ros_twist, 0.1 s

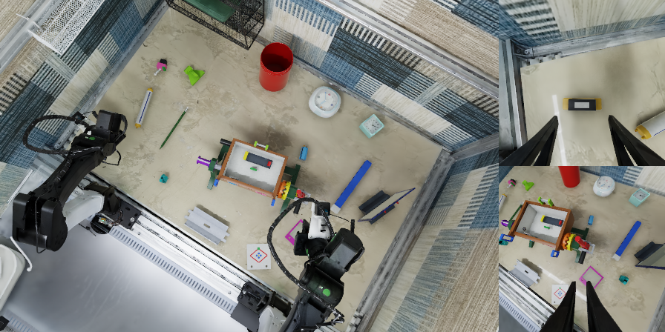R 265 -249 239, 48 38 -79, 50 -86 -11, 17. L 172 435 54, 10 50 -86, 98 -19 0, 69. Camera 163 -126 1189, 16 9 -98, 53 -85 0

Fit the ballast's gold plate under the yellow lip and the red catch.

right_twist: {linear: {x: 0.000, y: 0.000, z: 0.000}, angular: {x: 0.00, y: 0.00, z: 0.00}}
right_gripper: {position: 0.016}
left_twist: {linear: {x: 0.000, y: 0.008, z: -0.016}, angular: {x: 0.00, y: 0.00, z: 0.00}}
left_gripper: {position: 0.069}
